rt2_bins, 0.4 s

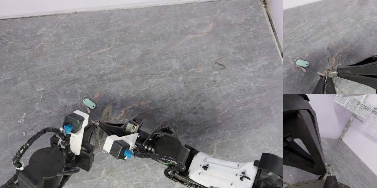R 246 90 173, 49 87 0, 79 -44 43, 2. L 240 126 176, 73 -43 -54, -50 -87 1, 3. Camera 127 3 741, 33 -3 -94, -11 -99 0

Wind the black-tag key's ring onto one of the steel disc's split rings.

0 128 128 128 128 127 128 255 128 128 128 128 128 128 255
